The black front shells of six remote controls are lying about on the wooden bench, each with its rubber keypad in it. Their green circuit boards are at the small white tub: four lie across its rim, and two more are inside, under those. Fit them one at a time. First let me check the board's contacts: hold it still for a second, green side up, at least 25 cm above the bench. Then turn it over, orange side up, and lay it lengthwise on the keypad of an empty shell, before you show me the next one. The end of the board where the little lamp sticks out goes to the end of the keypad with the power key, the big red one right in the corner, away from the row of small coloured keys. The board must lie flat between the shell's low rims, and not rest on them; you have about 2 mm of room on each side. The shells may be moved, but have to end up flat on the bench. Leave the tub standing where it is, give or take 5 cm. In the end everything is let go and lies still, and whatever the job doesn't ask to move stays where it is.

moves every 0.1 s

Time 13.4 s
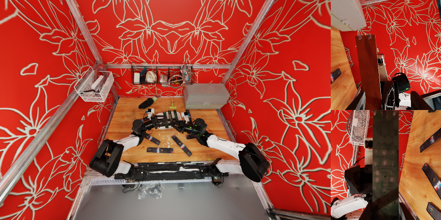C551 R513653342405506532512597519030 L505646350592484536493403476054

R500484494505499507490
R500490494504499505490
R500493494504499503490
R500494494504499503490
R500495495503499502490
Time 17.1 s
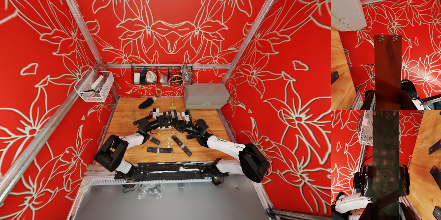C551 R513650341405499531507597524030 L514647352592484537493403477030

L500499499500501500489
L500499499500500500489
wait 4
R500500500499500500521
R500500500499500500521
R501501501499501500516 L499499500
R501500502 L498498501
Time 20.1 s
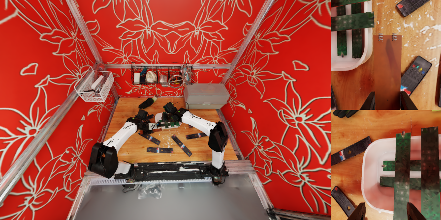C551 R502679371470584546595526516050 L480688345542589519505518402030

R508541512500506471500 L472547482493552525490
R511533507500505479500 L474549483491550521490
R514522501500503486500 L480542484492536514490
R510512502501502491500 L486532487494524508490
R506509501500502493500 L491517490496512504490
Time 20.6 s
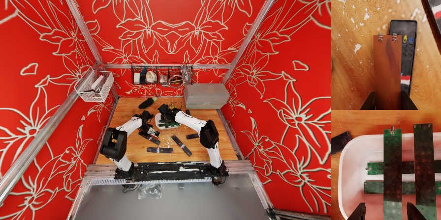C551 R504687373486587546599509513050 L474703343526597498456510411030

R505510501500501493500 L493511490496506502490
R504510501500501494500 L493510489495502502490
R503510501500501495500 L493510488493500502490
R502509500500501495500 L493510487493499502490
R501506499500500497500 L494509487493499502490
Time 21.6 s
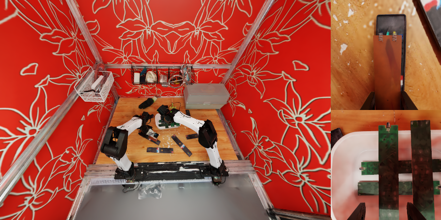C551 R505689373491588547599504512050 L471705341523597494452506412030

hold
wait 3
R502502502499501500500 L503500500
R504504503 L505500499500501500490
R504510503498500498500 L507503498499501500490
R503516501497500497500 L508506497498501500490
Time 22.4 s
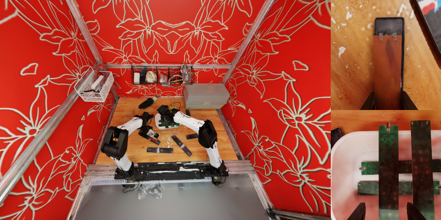C551 R505690373491588546599503513050 L472706340523597492452504412030

R503520501496500497500 L506509497497501501490
R503522500496500497500 L504510498496500501490
R503516501497500497500 L502507499
R503512501498500498500 L502505501
R502509501 L502500502
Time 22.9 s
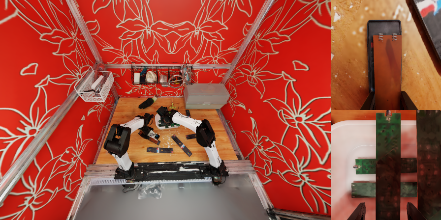C551 R505695373494590544599500513050 L473709338521597487452499413030

R502506501 L502500502
R502506501 L502500502
R502506501 L502500502
R502506501 L502500502
R502506501 L502500502
R502505501 L502500502
R502504501 L502500501
R501502500
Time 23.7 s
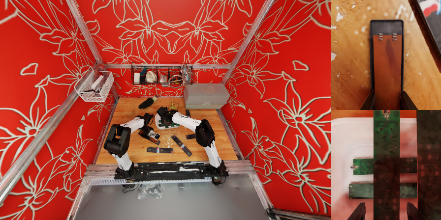C551 R505696373495590543599499513050 L473709339522597488452500412030

hold
hold
hold
R500501499499500500469 L500499500499500500514
R500501499499500500469 L500499500500500500513
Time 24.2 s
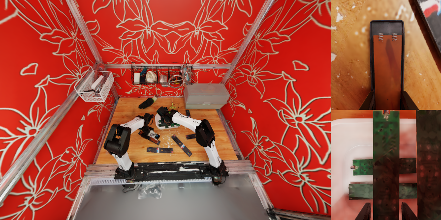C551 R505696374495590543599499513033 L473710339522597488452500412036

R500501499499500500483 L501499500500500500510
R500501499499500500491
R500501499499500500491
R500501499499500500491
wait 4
R500494499 L499488501500498499512
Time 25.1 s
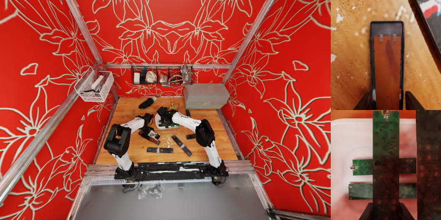C551 R505696374495590543599499513030 L473710338521597488452500412044

R501486499 L499477501500497499512
R505471495 L504461504504481493507
R509458492501498500490 L509449506508467488500
R515447488502497501490 L513447506509455481500
R521437485503495502490 L513454506506449476500
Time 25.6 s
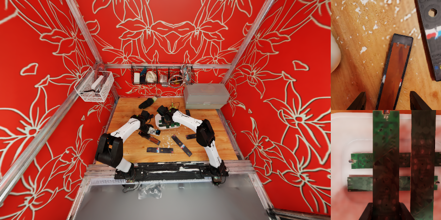C551 R508692371497592538599497515030 L476694339533594504479512403052

R525428481505494503490 L515463509501448471500
R528427479506493504490 L517465514499449467500
R530436476505492502490 L520463518498451462500
R531445475503492501490 L521460519498453458500
R532451474503492500490 L522456521496457454500
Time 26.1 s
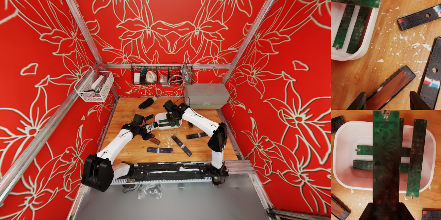C551 R517671363491591540597500522030 L481683339557578528541503409052

R533452473502492500490 L523453523494461451500
R534450472503491500490 L523450524492467448500
R533448473503491501490 L523448523490471446500
R531450474503491501490 L524445522488478445500
R529451475503492501490 L525441520488484444500
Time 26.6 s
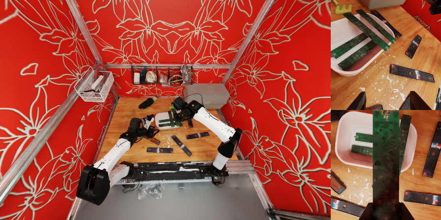C551 R527657355488592538595500531030 L489672343577546544563455436052

R521457482504494501490 L525439518488491446500
R515463486504495502490 L524440516488496448500
R510473491504497502490 L524441514487502452500
R508480494504498502490 L525440510487506454500
R506482496505499503490 L526439506488510458500
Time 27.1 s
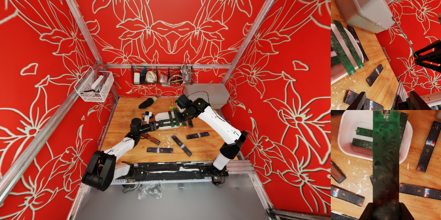C551 R531651351488593536594499535030 L499661349590511542528412461052

R504481497506499503490 L527439503489513461500
R504481498506499504490 L524445501494512469500
R504481498506499504490 L521447501500509476500
R503483499505500503490 L511456499505505484500
R502488500504500502490 L504466498508502489500
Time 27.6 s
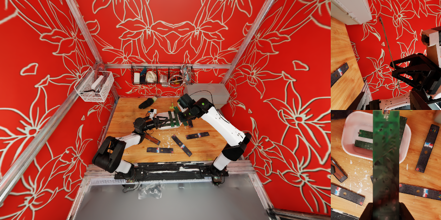C551 R532647350485591539593500536030 L508651350595490530497403476052

R500496502 L499475500508499493500
R499500503 L498481500508499495500
R499501503 L498484501508498496500
R499501503 L498484501508498496500
R499501502 L499486501508498497500
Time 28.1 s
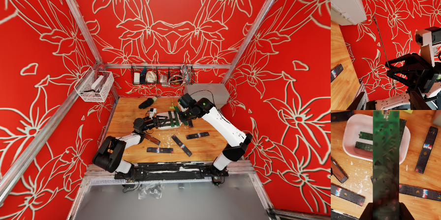C551 R532646350484590540593500536030 L508648350595486529494404474052

R499501502 L499489501506499498500
L499492501504499499500
L499496502
hold
hold
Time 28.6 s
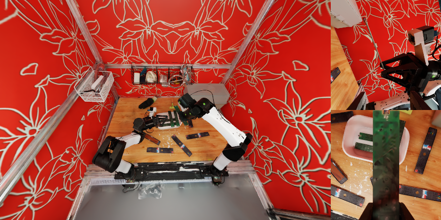C551 R532646350485590540593500536030 L508645350594483529492405470052

hold
hold
hold
hold
hold
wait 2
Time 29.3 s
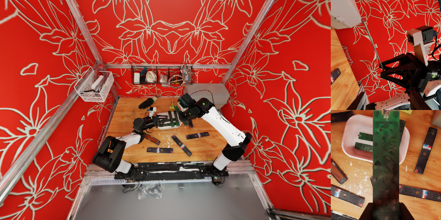C551 R532646351485590540593500536030 L508645350594483529493405469053

hold
hold
hold
hold
hold
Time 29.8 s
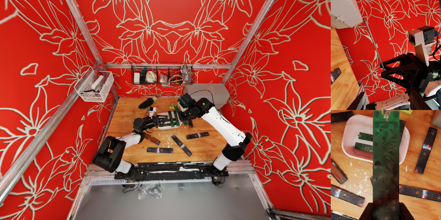C551 R532646351485590540593500536030 L508645350594484529493405470053

hold
R498500498500500506490
R496501497499500512490 L500500499
R491503492498499526490
R488499488498499539490
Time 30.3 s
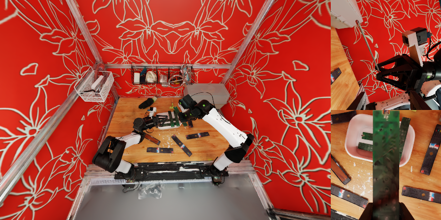C551 R532650350477590538593510535030 L508646350594484529493405470053

R482492486499499549490 L500500500
R473484488501498555490
R466481491501497556490
R464481492501496556490
R466479493502495553490
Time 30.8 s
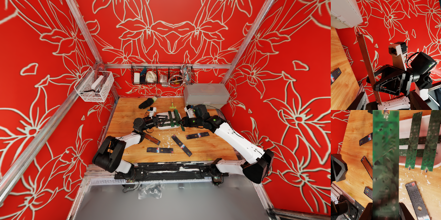C551 R529655345435566538576559528030 L508645350594484529493405470053

R469475492503495550490
R471469491505495547490
R473466490505495544490
R477466490506495541490
R480466490506495539490
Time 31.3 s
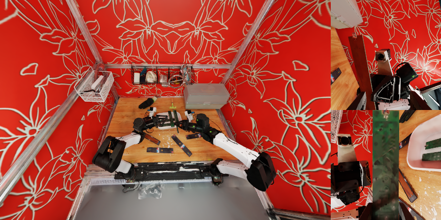C551 R522657344413531539542587524030 L508645350594484529493405470053

R482467488506495536490
R482470488506495533490
R484474489506496526490 L505502501
R488476489506496520490 L509503501
R494476491506498514490 L518504503
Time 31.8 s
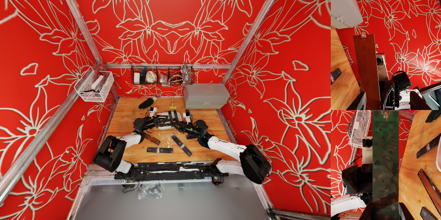C551 R516654342407504537515595526030 L509646350594484529493405470053

R498480493506499510490 L525503504
R500488494504499506490 L522500504
R501494494503499504490 L516500504
R500498494502498502490 L507500504
R500500494 L504502504
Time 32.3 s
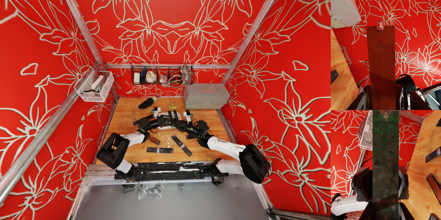C551 R515650342407497537509595530030 L516646351594483529492405469053

R500500494 L503503503
R500500495 L503503502
R500499496 L503503501
R500498498 L503503501
R500499498 L502503501
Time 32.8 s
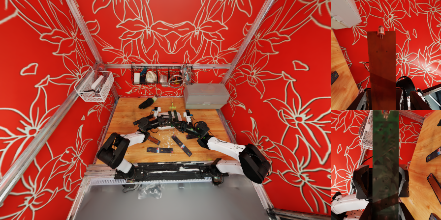C551 R515650341407496537509595531030 L516646351594483530493405469053

L502503501
L501502500
hold
hold
hold
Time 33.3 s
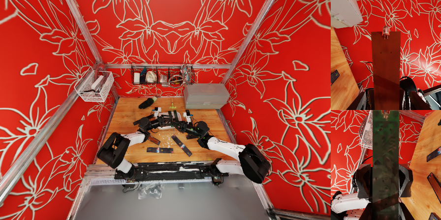C551 R515650341407496536508595531030 L516647351594484529493405470053

hold
L500500500501500499466
L500500500501500499466
L500499500501500499480
L499498499501500499490
